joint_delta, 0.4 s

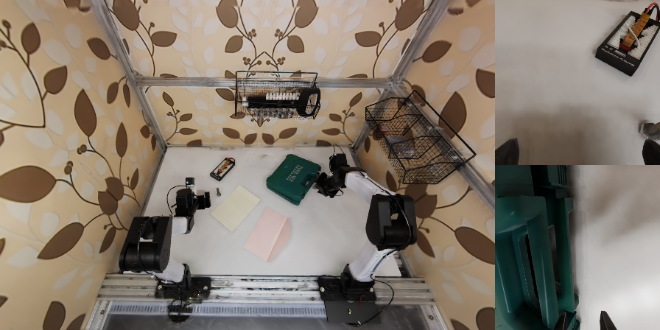R joints 1 103 71 -39 -13 44, 399 -260 77, 33 23 -91, -58 -71 -39, 25. L joints 0 88 24 31 2 -4, 375 300 62, 84 -4 -54, 1 -100 9, 94. Camera -125 61 893, 63 1 -77, 1 -100 0

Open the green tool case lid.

R468435285878416572511
